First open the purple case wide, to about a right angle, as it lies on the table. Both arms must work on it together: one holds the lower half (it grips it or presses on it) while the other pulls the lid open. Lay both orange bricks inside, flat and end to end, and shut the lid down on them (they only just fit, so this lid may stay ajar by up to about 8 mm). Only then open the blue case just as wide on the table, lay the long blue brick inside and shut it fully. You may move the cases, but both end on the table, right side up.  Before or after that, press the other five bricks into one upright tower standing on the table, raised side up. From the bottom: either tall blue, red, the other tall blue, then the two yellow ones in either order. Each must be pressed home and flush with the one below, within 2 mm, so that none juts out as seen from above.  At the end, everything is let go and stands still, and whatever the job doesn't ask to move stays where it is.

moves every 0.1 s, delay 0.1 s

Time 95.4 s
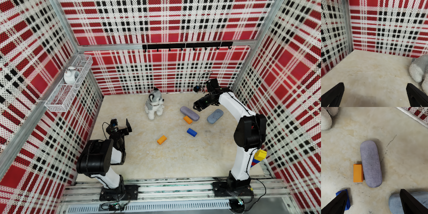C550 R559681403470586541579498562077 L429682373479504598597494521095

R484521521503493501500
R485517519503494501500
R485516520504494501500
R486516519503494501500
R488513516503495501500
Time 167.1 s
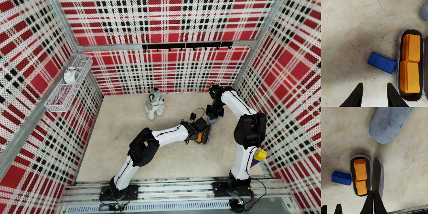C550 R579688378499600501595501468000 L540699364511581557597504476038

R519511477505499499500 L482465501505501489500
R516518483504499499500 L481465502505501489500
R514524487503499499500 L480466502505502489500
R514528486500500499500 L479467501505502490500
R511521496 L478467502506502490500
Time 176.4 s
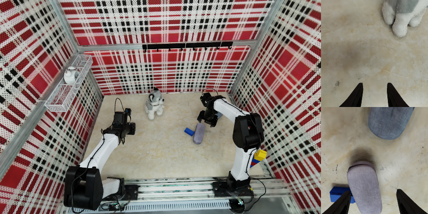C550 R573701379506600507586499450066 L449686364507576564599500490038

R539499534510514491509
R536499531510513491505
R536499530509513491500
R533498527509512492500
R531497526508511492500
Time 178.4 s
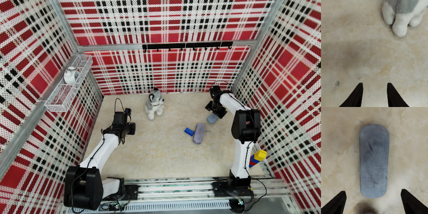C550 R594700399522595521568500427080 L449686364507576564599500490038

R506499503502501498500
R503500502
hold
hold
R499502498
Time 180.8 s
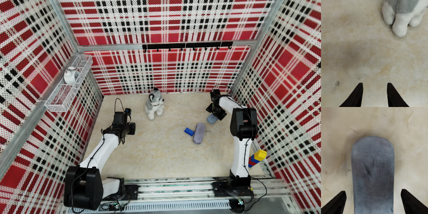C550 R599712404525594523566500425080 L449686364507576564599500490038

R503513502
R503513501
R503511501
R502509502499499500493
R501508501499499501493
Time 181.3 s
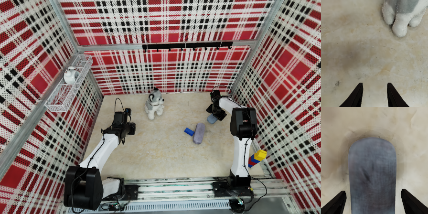C550 R600714405525594523566500425079 L449686364507576564599500490038

R501507501
R501506501
R500506501
R499506500
R499504501499500501460
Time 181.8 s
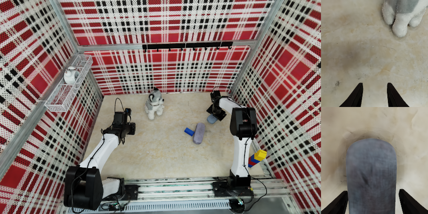C550 R600716405526594522566500425073 L449686364507576564599500490038

R499501501500500501460
R499500501500500500460
R499500501500500500460
R499500501500500500460
hold
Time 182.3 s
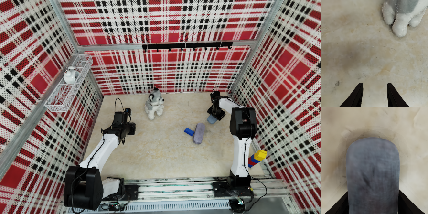C550 R600716405525594522566500425062 L449686364507576564599500490038

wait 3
R498486497498500500490
R498472493497499500490
R491459493499496500490
R484448494503493500490
R474447490505489500490
R464444488507485501490
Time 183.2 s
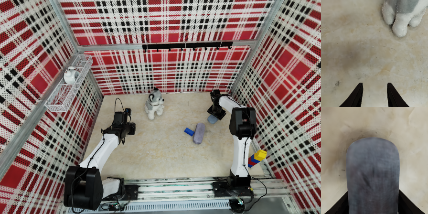C550 R599713403524595517568496427062 L449686364507576564599500490038

R467449489507486501490
R466460485505486500490
R466470482504485500490
R468476480503486500490
R464474481504485500490
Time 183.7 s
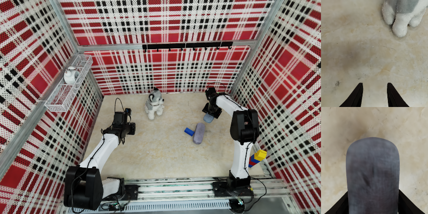C550 R585703398520595523581498441062 L449686364507576564599500490038

R462470484506484501490
R465471485506485501490
R462473484506484501490
R462475484506484501490
R463478483506484501490
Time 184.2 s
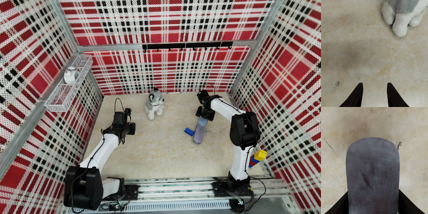C550 R571700390515596525591497458062 L449686364507576564599500490038

R461479483506484502490
R461479483507484502490
R462480484507484502490
R461481484507484503490
R460482484506483503490
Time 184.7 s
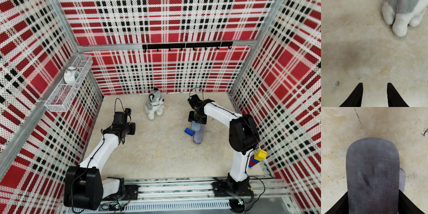C550 R556700382509596527598497478062 L449686364507576564599500490038

R461483485506484503490
R460485484506484503490
R459486483507484504490
R462487484506484504490
R461488485506484504490
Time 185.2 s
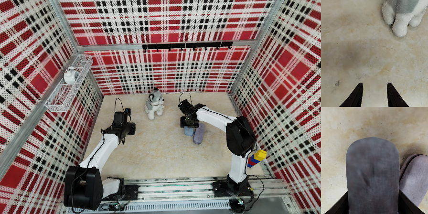C550 R540702374503596528600497499062 L449686364507576564599500490038

R460489486507484504490
R462492487506485504490
R461498485505485504490
R461503485505485504490
R466506487504487503490
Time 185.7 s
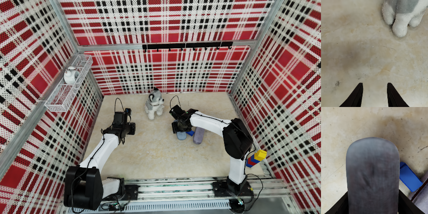C550 R524703367494595531598499521062 L449686364507576564599500490038

R469513488503488503490
R473515491503490503490
R477513493504491503490
R482512495503493503490
R486509497503495503490
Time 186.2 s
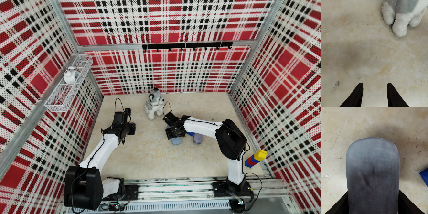C550 R516710362490595530595499533062 L449686364507576564599500490038

R490507499503497503490
R492506499503497503490
R493503498503497503490
R494502498502498502490
R495502498502498502490
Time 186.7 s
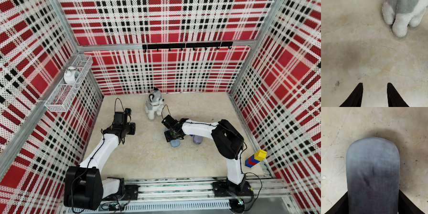C550 R514715361489595530594500535062 L449686364507576564599500490038

R496503497
R498503496501499501490
R497501497
R497499497
R497499497501499501517
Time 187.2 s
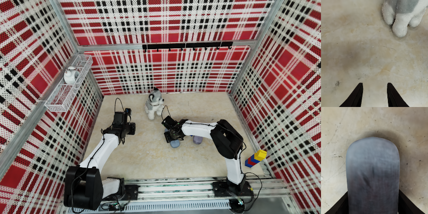C550 R514716361489595530593499536062 L449686364507576564599500490038

R497499497501499501517
R497499497501499501515
R498499497
R499499498
hold
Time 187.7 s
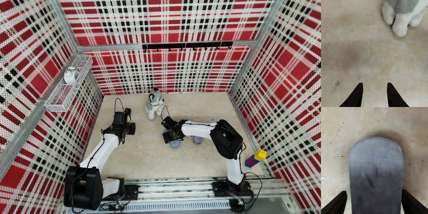C550 R514717360489595530593500536077 L449686364507576564599500490038

R500497500
R500497500
R500497500
R500497500
R499496501
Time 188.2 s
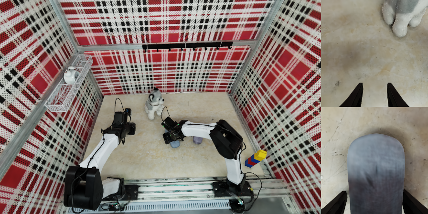C550 R514717360489595530593500537077 L449686364507576564599500490038

R499496501
R499496501
R499496501
R499496501
R499496501
R499496501
R499497501
R499497500
R500498500
hold
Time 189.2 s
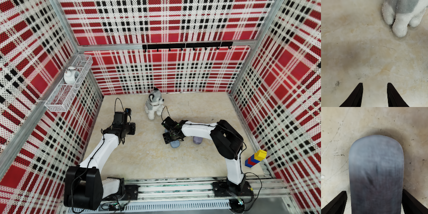C550 R514717360488595530593500537077 L449686364507576564599500490038

hold
hold
hold
R504488497499500498500
R507476494498500497500
R503462498500500499500
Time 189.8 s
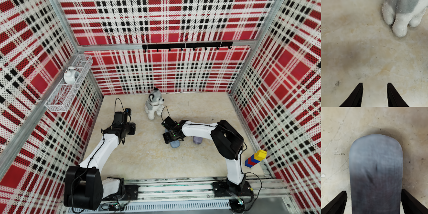C550 R514716359489595529593499537077 L449686364507576564599500490038

R497453504503500502500
R496464505503500502500
R499468502509500502500
R503469499514500501500
R505474493519499502505 L500502498498499500500
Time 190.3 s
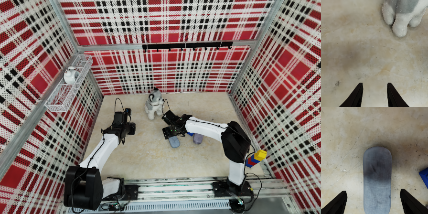C550 R513700360485592535593501537077 L449686364507576564599500490038

R504480493523500504505 L499505496497498499500
R504489493525501505500 L509511487491496497514
R502494496525502507500 L520516478486495494514
R500494502522502507500 L522517476485495494508
R498492503522504509500 L525516477483492493512
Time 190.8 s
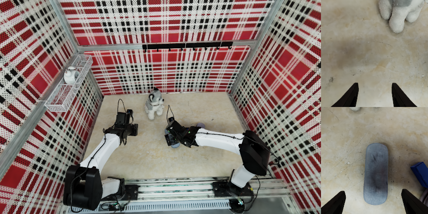C550 R516695352479581554591497541081 L453688361509580559599496490052

R498491502522504510500 L528515479482490493511
R499493498521504510500 L530514481483490494506
R501495495521505512500 L532515481481488495507
R502496494522506514500 L532516482480486497507
R502497494520506513500 L529515485481487498500
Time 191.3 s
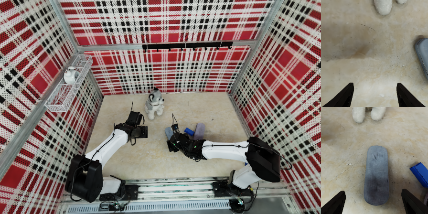C550 R517697347472566570591496540081 L467693356514589544599485498067

R503504492519506514500 L529516487481486499505
R503509490518506516500 L529517488480485501505
R505514489516506515500 L529516489480486502500
R506522490512505511500 L530516490481485504500
R507524493510505510500 L528516490481485505500
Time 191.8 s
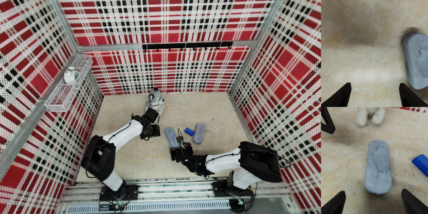C550 R520704339466550580591498540081 L483697355513596526598484512074

R508526492508505508500 L529516491480485506500
R507517495506504506500 L530517493480486508500
R504506499504504505500 L529517495480487510500
R503498503503504505500 L527516494480488511500
R504500503502503503500 L512513489484491510500
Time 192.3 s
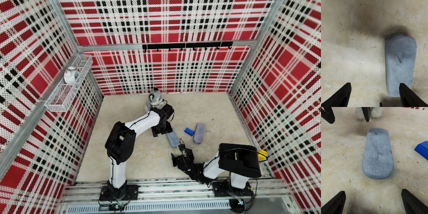C550 R522713335465544583592498540081 L501702360507599511596490527074

R505503502501503501500 L503508489487492508500
R505504502 L498504491490494507500
R506505502 L503501498493495505500
R506505502 L505503498494496505500
R506504502 L502506494493497505500
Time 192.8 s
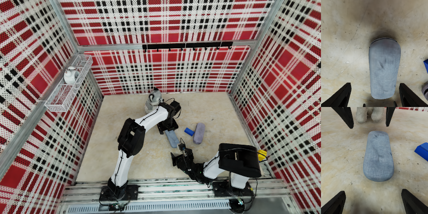C550 R522712336465543583592500539081 L508701365505600506593493535074

R506505502 L500507492493497506500
R505504501 L498508492493498506500
R503502501 L498507492494498505500
L498507493494498505500
L498507493494498505500
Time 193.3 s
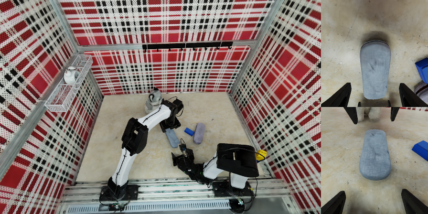C550 R523713336466543584593499537081 L511701366505600505593493536074

L497507493494498505500
L495509490494498505500
L493509488494499506500
L493509488494499506500
L493509488494499505500
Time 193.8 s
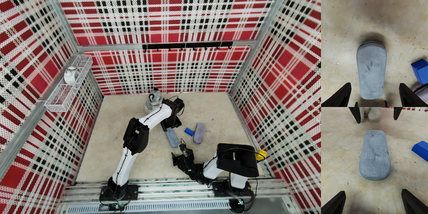C550 R523713336466542584593499537081 L513701367505600505593493537074

L492509489494499505500
L493508490495499505500
L494506493496500504500
L497503495498500502500
L499500499
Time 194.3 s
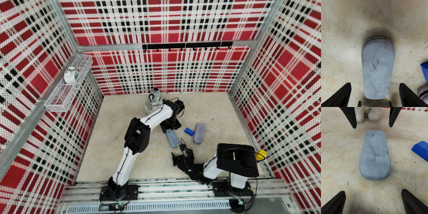C550 R523713336466542584593499537081 L511703365501600500592499538074

hold
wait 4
R498505506 L504507504501501499500
R497508511500501500500 L507514506502502498500
R494509514 L509520508503503498500
R490503512 L507520506502503499500
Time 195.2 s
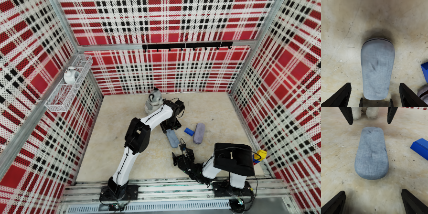C550 R525716337469544584593497535081 L512704365502600501592498538074

R485496512501498505500 L504522502
R486497511500498504500 L501519501
R486497512500498503500 L499517500499502501500
R487498511500497502500 L498516500
R488498508500497502500 L498514500
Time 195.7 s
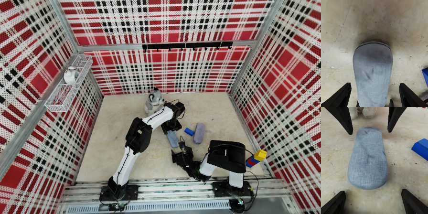C550 R524717342471544585594498534081 L513708366503600502593497538074

R489498507500497502500 L497515498499502502500
R490499508 L497514498498502502500
R491499508500498501500 L497514498498502502500
R491499506 L497512498499502502500
R491498504 L497510498
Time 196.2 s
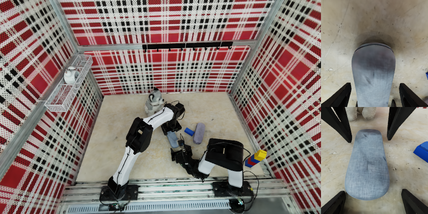C550 R523718345470543585594499533081 L513710366502600501593498538074

R492498502500498501496 L497509499
R493499502 L498507499
R493499502 L498507500
R493499502 L498506499
R494499502 L499504500
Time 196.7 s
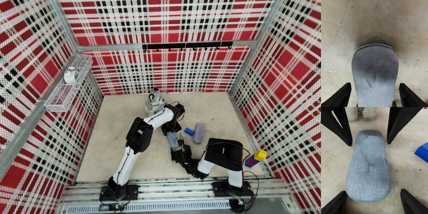C550 R522718345470543585594499534078 L512712365501600501593498537074

R496499501 L500503500
R498499500500499500495
R499499500500499500495
hold
hold
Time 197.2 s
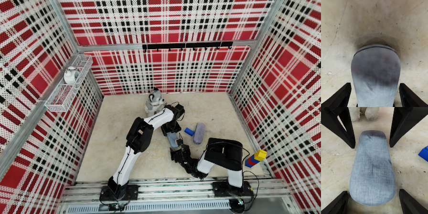C550 R521718345469543584594499535074 L512713365501600501593499536074

hold
hold
R500499500500501501494
R500499500500501501494
R500499500500500501488
R500499500500500500488
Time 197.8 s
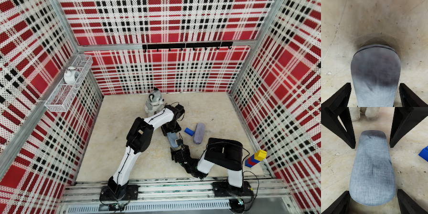C550 R521718345468544584593499535067 L512713365501600501593499536074

R500499500500500500488
R500499500500500500488
R500499500500500500488
R500499500500500500488
R500499500500500500494
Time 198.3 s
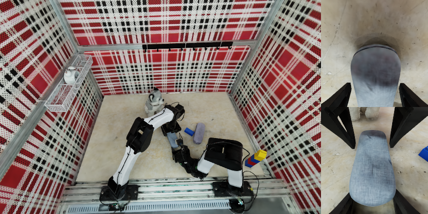C550 R521718345468544584593499535054 L512713365501600500593499536074

R500499500500500500494
R500499500500500500494
R500499500500500500504
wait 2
L500499501
hold
L500499501500500499494
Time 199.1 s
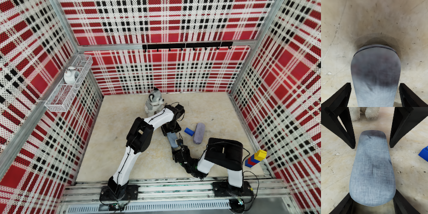C550 R521718345469544584593499536054 L512713365501600500593499536074

L499499501500500499494
L500499501500500499488
L499499501500500499488
L500499501500500500488
L500499500500500500488
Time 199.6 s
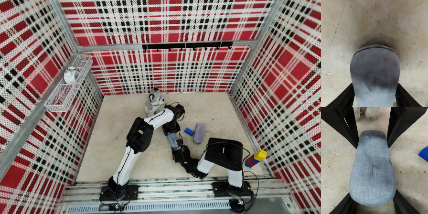C550 R521718345469544584593499536054 L512713365501600501593499536060

L500499500500500500494
L500499500500500500494
L505494503503501494494
L511490506506501488504
L513487506508501482500
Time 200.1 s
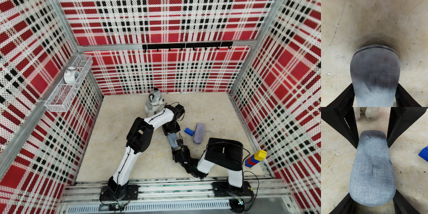C550 R521718345469544584593498536054 L512713365501600501593498536060

L514483506510502477500
L515482506511502475500
L515481506512502473500
L514480506512502473500
L512480505511503473500
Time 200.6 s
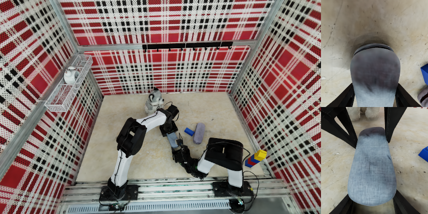C550 R521718345469544584593498536054 L512711365522597509591476535060

L511480505511503473500
L510480504511503473500
L511479503511503473500
L510479502511504473500
L509479502512504473500
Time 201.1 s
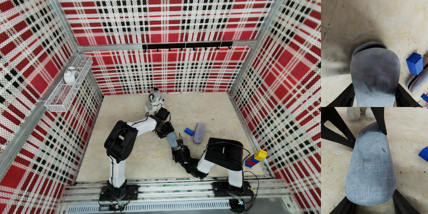C550 R521718345469544584593498536054 L511710365546587518581451531060

L509479502512504472500
L508479501512504472500
L507479501512504473500
L507478501513504473500
L506477500513504473500
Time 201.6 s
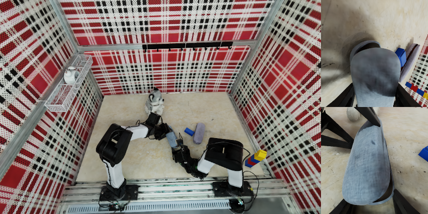C550 R521718345469544584593499535054 L509708364567570526565428525060

L505477500514504473500
L504477499514504473500
L503478499514504473500
L503478498514505473500
L501482497513504475500
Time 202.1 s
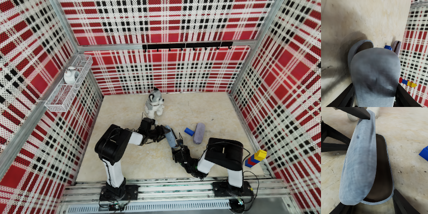C550 R521718345468544584593499536054 L507707364582547532544412517060

L499485495511503477500
L498491494507502482500
L497497493503501487500
L499494493502501492516
L501491494501501495516
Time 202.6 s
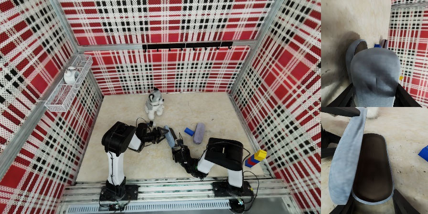C550 R521718345469544584594499535054 L506707363590527535525404510064

L501491495501502496511
L501489497502502496500
L495486493503503496500
L490483490504504496500
L488483489504504497500
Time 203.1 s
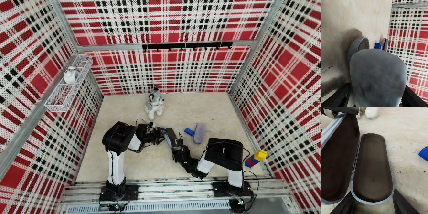C550 R521718345469544584594499535054 L505708362590527533524404513075

L488480491505503497500
L490479493507503497500
L490482493506502497500
L491485493506502498500
L492485494506502498500
